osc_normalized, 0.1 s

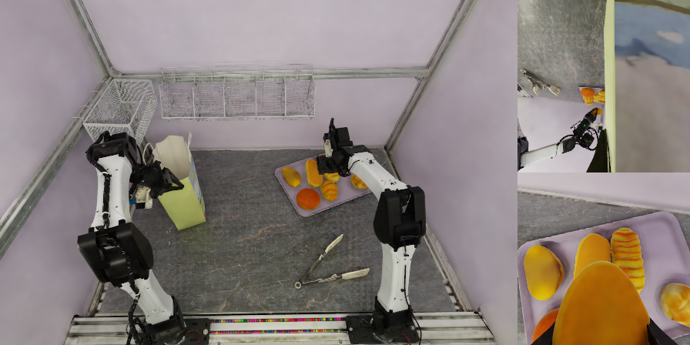R 539 -219 120, 54 4 -84, 12 -99 3, 59. L 359 301 245, 26 -58 -77, 90 44 -3, 2. Camera -121 57 881, 64 -1 -77, -2 -100 0

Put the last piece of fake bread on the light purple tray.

[0.032, -0.046, -0.001, 0.001, -0.003, -0.019, 0.26, 0.000, 0.000, 0.000, 0.000, 0.000, 0.000, 1.00]
